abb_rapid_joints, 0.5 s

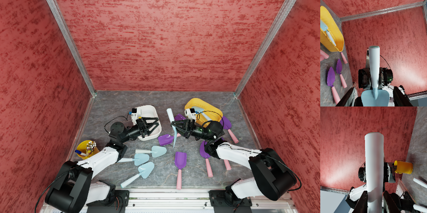R joints 29 84 33 61 -46 92, 274 -15 261, 25 96 11, 15 7 -99, 19. L joints -20 73 27 54 44 -87, 286 71 260, 42 -90 9, -18 2 98, 51. Camera -125 62 887, 63 -1 -78, 0 -100 2
T_ROB_R: MoveAbsJ [28.6,83.6,33.1,61.1,-46.3,91.7], vmax, fine, tool0;
T_ROB_R: g_MoveTo 18.6;
T_ROB_L: MoveAbsJ [-19.7,73.3,27.4,53.7,44.5,-86.6], vmax, fine, tool0;
T_ROB_L: g_MoveTo 51.1;

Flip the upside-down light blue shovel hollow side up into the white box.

T_ROB_R: g_MoveTo 0.0;
T_ROB_L: MoveAbsJ [-29.2,81.4,37.0,49.9,34.2,-85.4], vmax, fine, tool0;
T_ROB_L: g_MoveTo 51.6;
